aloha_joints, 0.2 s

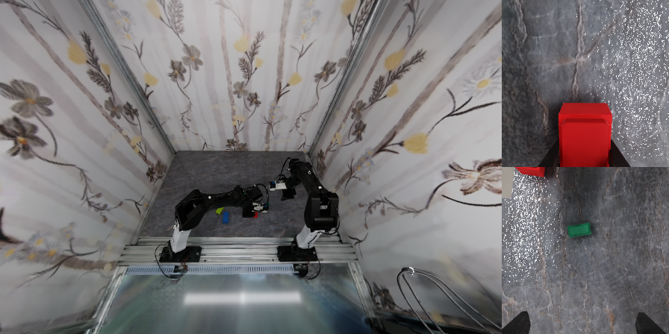R joints 0 97 77 -73 -20 -95, 296 -245 128, -4 34 -94, 100 9 -2, 77. L joints -57 119 83 -43 10 33, 211 -68 25, -3 -24 -97, -100 4 2, 31. Camera -127 -53 900, 63 -1 -78, -1 -100 1
[-0.995, 2.071, 1.455, -0.759, 0.170, 0.570, 0.32, -0.008, 1.692, 1.353, -1.267, -0.346, -1.665, 0.81]

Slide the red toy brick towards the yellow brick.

[-0.986, 2.100, 1.462, -0.718, 0.153, 0.545, 0.00, -0.008, 1.692, 1.353, -1.267, -0.346, -1.665, 0.80]
